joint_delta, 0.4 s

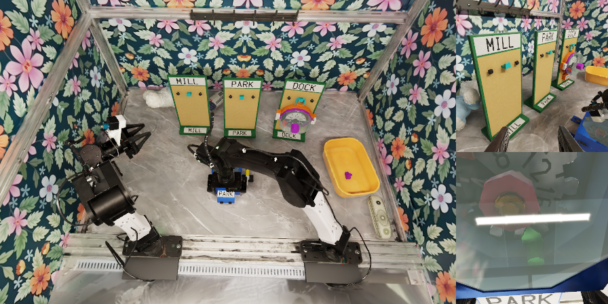R joints 59 129 106 -75 -7 60, 189 52 55, -18 -6 -98, -1 -100 6, 91. L joints 36 90 32 87 88 -30, 319 333 259, 62 -78 0, -78 -62 2, 41. Camera -187 37 990, 51 2 -86, 3 -100 0

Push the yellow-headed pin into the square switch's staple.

R505482462550494509501 L500500500500498500499
